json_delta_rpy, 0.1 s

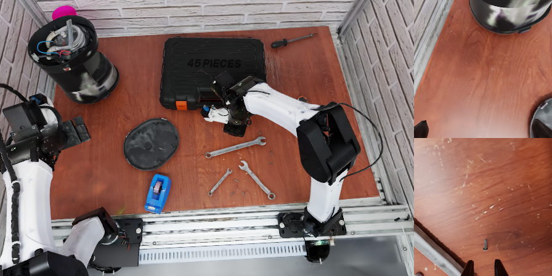R 311 -93 44, 0 1 -100, 94 -34 0, 18. L 269 404 165, 53 18 -83, 34 -94 1, 94. Camera -21 19 856, 35 -2 -94, -4 -100 1

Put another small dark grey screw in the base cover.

{"right": {"grip": 0.20}}
